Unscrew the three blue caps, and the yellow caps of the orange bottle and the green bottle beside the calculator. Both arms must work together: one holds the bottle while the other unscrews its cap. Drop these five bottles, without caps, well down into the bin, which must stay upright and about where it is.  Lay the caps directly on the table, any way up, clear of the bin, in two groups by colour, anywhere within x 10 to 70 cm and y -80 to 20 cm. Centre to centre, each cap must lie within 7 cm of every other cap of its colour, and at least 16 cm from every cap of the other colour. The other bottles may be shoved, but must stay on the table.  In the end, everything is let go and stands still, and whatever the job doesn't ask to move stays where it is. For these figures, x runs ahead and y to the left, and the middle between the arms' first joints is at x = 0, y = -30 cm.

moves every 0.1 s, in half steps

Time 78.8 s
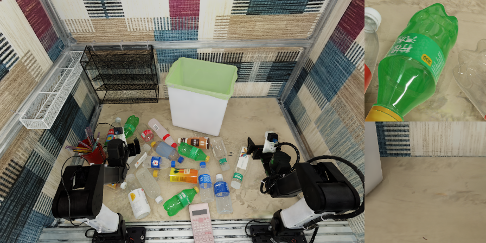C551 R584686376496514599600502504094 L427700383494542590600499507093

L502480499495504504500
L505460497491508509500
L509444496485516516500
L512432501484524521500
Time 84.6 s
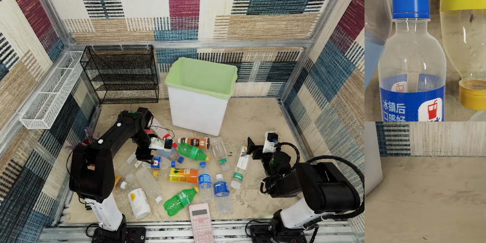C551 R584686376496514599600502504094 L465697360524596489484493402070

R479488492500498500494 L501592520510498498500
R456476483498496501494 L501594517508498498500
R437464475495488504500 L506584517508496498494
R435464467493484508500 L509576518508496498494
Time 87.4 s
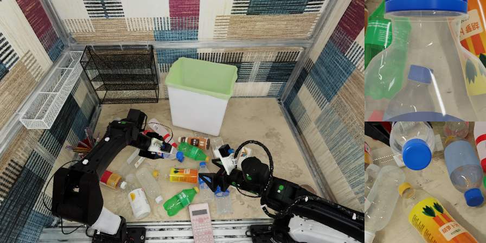C551 R518665329422539549561530573088 L480681358562578506464535413050

R500482509500508504500 L546482503526514476500
R502480510502508504500 L544484499526512476500
R502478508502506504500 L536480501523510483500
R501478506502504504500 L530478503520506486500
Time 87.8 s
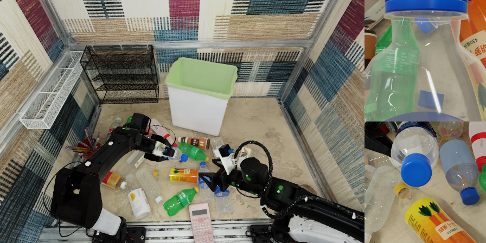C551 R518665329424540551563530572088 L486683358568573508462544418050

R499478507502504504500 L526476503516504488500
R500482504 L522482500513502490500
R499490503 L521484499511502490500
R501498502 L519484498509500491500
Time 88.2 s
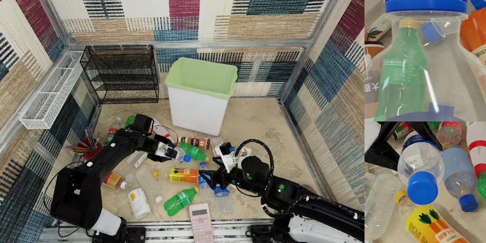C551 R518663330424538553564530571088 L489683358570571509461548421050

L519484498509500491500
L517484499509500491500
L513482498507500492500
L509480500507498492500
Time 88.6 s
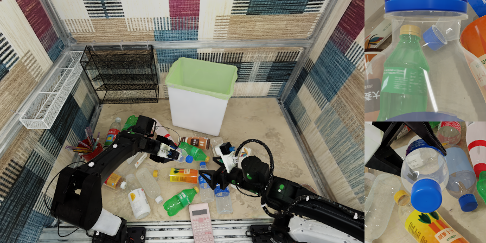C551 R518663330424538553564530571088 L491684357571570509461549422051

L504478500506498495500
L504480498506498495500
L502480499506498495500
L502480499506498495500
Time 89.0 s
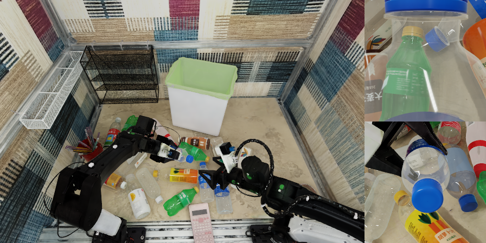C551 R518663330424538553564530571088 L491683357571569510462550422051

L502482499505498496500
L502488499
hold
hold
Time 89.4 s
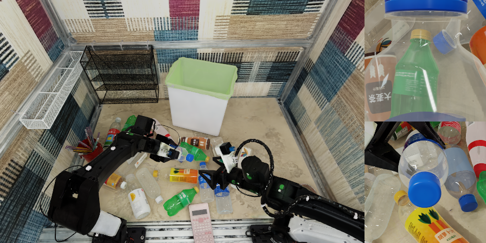C551 R518663330424538553564530571088 L492681357572568512464552423051

hold
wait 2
R500500500465516528500
R500500500428532554500
R499500498397546576500
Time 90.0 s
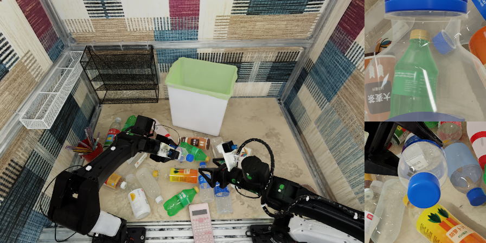C551 R519662331424538553564550558088 L492681357572568512464552423051

R499500498382552587500
R499500498375556591500
R500500500372558594500
R500500500370558595500
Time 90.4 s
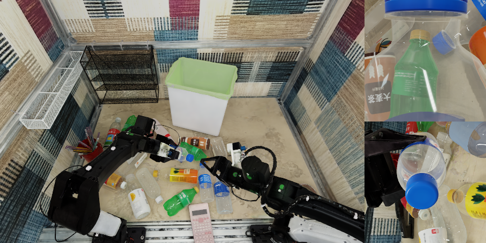C551 R520661333423536553541591498088 L492681357572568512464552423051

R500500500368560596500
R500500500405542570500
R499500498441526544500
R500500500471514523500
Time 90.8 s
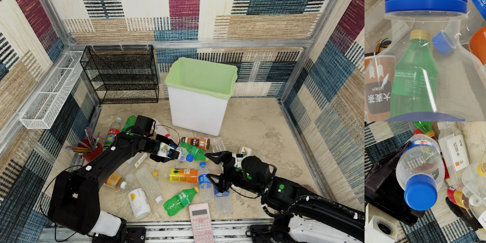C551 R521662334423535554506588452088 L492681357572568512464552423051

R499500498485506511500
R500500500494504505500
hold
hold
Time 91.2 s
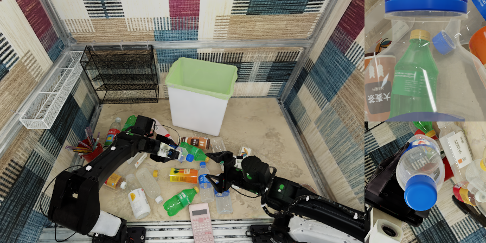C551 R521662335423535554502585448088 L492681357572568512464552423051

hold
hold
R482508513
R465514528500498500500
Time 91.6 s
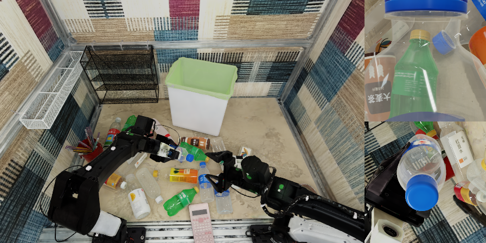C551 R520663335423534554501585448088 L492681357572568512464552423051

R448520540
R445518542
R460500532505498506500
R467480529510498511500
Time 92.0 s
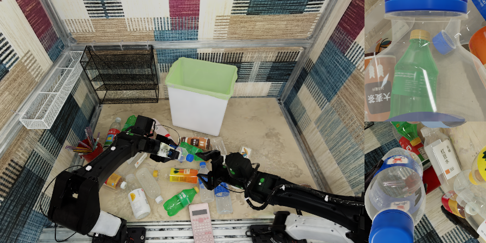C551 R513670340424539552505583445088 L492681357572568512464552423051

R467476529510500511500
R467488529507500505500
R476494520
R483494515
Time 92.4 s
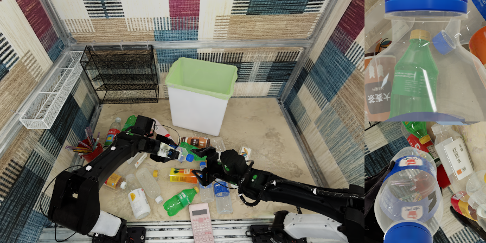C551 R509670343423537553503584446088 L492681357572568512464552423051

R485492514504498505500
R483496515
R483500515
R488496512
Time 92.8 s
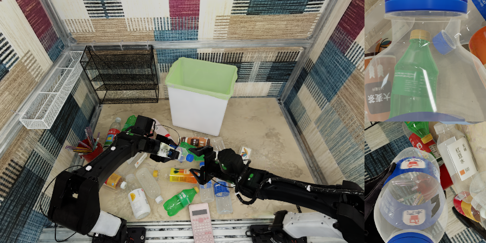C551 R506670345423536552503584446088 L492681357572568512464552423051

R488496512
R487496515
R491498513
R494498510
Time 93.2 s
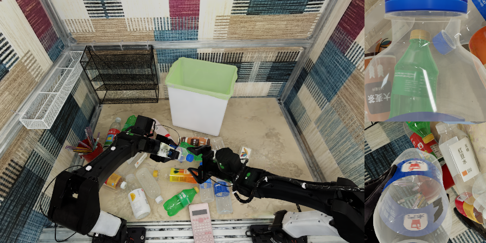C551 R505671346423535552502585447088 L492681357572568512464552423051

R498494505503500501460
R498494505503500501460
R498496505502500499460
R498496505502500499472
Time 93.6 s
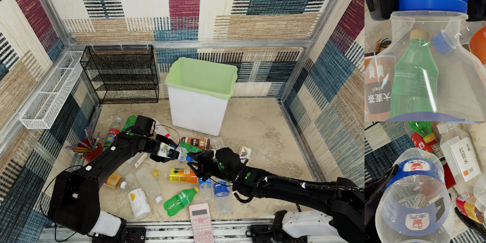C551 R505670346422535553502585447034 L492681357572568512464552423051

R498498505502500499482
R499502503502500499492
R499502503502500499493
R499500503502500499493
R501502502538484473490
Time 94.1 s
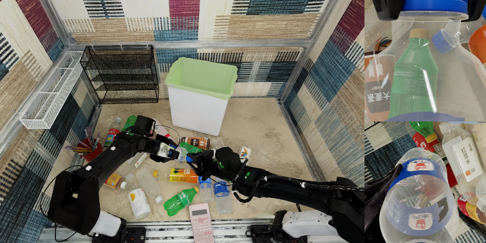C551 R504670346422535553503586448029 L491681357572568512464552423051

R501500502574466447490
R500500500604454426490
R500500500620446416490
R500500500626444411490
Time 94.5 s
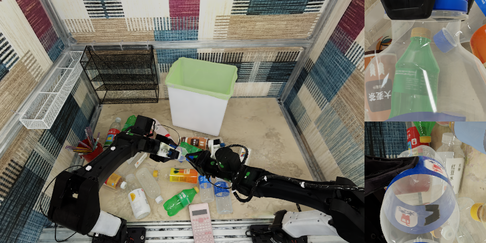C551 R503669345422536552539592494029 L491681358572568513464552423051

R499500498631442407490
R499498498633440408490
R499496498633440408490
R499496498633440408490
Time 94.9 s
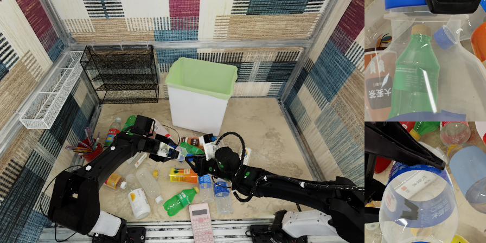C551 R502670343423538552564551557029 L491681358571569513464552423051

R499494498633438408490 L505500496
R498494496597454434490 L507498492
R495494494561470460490 L511496490498506496500
R495494494531484481490 L511496490498506496500
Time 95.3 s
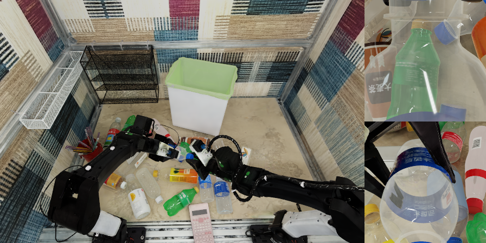C551 R502672342425540553557498582029 L490682359571569514465552422051

R495494494516490492490 L511496490498506496500
R496494495508494498490 L511496490498506496500
R496494495 L511496490498506496500
R495494494 L511496490498506496500
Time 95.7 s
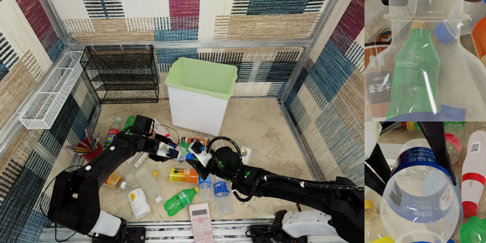C551 R502672342425540553555492583029 L490682359571569514465552422051

R495494494 L511496490498506496500
R509488487499498503504 L511496490498506496500
R525484477 L511496490498506496500
R550478474 L511496490498506496500
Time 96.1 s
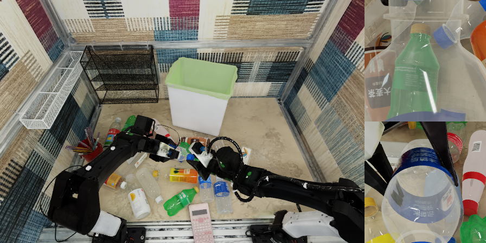C551 R504671341424540551553492584029 L492681357572568512464552423051

R572476475 L505498496
R589480486496506502500 L493480508
R600490501494514496500 L485462514501494506500
R589514495484512490500 L490432529506490504500
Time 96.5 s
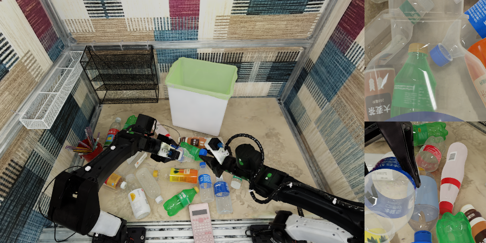C551 R516662342425534557558492581029 L494677356574567508461552424051

R580538491477510484500 L490416540511486504500
R563548488474508483500 L489430538509484505500
R557540489475508485500 L488432544509476505500
R554528492477510489500 L487436551509470505500
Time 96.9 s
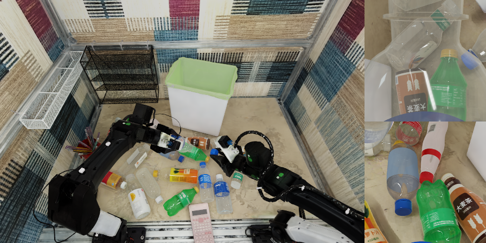C551 R527665343432544559563494577029 L495664360575565513464556426051

R556518497478514491500 L486428560513464505500
R539510494481510493500 L484442554513468505500
R539510494481510493500 L485442561515466504500
R543514497480512494500 L484438569516462501500
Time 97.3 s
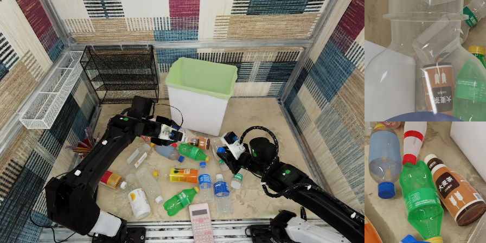C551 R534666346439551561569496572029 L495655364574563522471560426051

R553514504479516492500 L487422579520458499500
R539514497482512495500 L486438573518464500500
R537514498480510496500 L488440581519462498500
R540518501478512495500 L488444590518460496500
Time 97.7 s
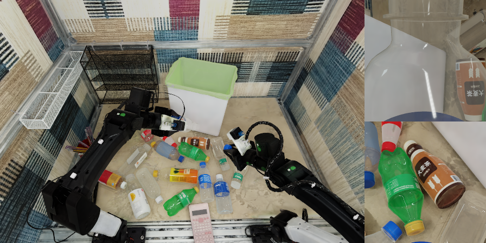C551 R540666349446556563575498566029 L496645370573560533479565427051

R550516507478516495500 L491434602521456492500
R535514499480510496500 L489442589521462492500
R534518497480510496500 L488436592522460490500
R538520500479512497500 L491432597523458487500
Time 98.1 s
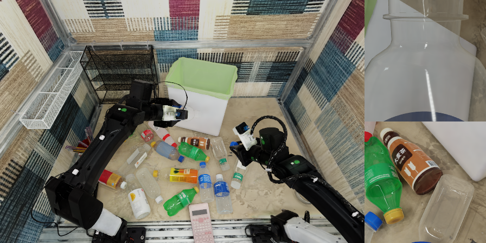C551 R547666353453562563580500560029 L497638377571555544489570429051

R547520506478516495500 L494422609525456483500
R533516500481512498500 L488436592522462485500
R534516502481512498500 L488434595523460483500
R538518506479514497500 L487430599524460480500
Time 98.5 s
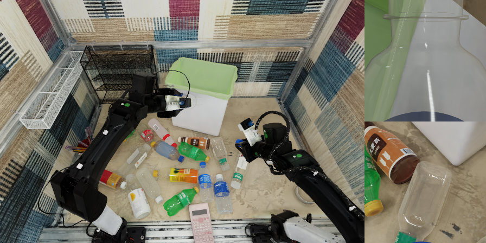C551 R554667357460567563585502552029 L498631386569548554500574433051

R545518512477518498500 L491422606525458477500
R546518513477518498500 L493420612527458474500
R547520511475520499500 L494420614527456469500
R544520508475518499500 L492422608526458470500
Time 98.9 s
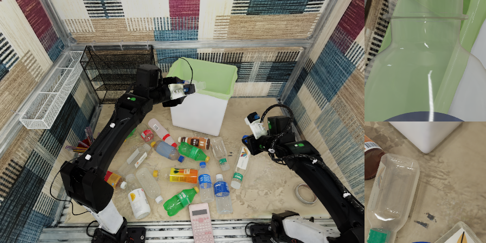C551 R562669363469573561591504542029 L501624397567538564514578439051

R545520510475520499500 L492422613527458467500
R548522513473522499500 L493420616527458465500
R545522510476522500500 L490424609527460465500
R546524513475524499500 L493432610525462464500
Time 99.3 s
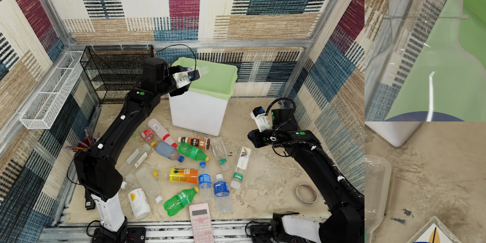C551 R569670368475578557594506533029 L504619410564526573528580446051

R546526513473526499500 L493436612525464464500
R544522514475526499500 L493438605524466466500
R552526517473530499500 L494452605522470472500
R557530522470532501500 L495464602517472476500
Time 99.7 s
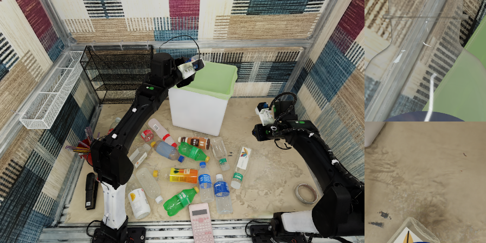C551 R577672375483584552598507521029 L509616422561516577539579453051

R565534529467536500500 L496474595515474480500
R564538532465538501500 L493490583512476483500
R561544526465540501500 L484494559507478488500
R558544523464540504500 L476488542506480490500
